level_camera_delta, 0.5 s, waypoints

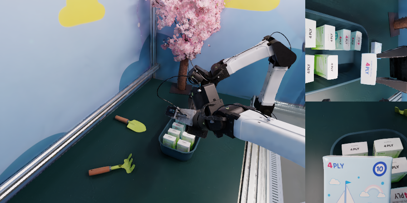R 186 511 656, -42 55 -72, -84 7 54, 44. L 147 445 539, -10 64 76, 29 -72 64, 50. Camera 651, 0 56 83, 100 0 0

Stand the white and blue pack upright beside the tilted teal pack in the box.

R458481463489490514498 L501491501504500500501
